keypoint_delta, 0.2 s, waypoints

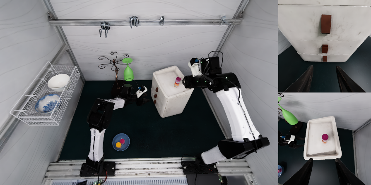R 283 500 508, -16 70 70, 98 0 22, 54. L 61 754 583, 91 32 27, 29 -2 -96, 55. Camera 879, 0 76 64, 100 0 0

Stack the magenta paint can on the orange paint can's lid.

R503498497496502498505502499 L501500498501501499497500507
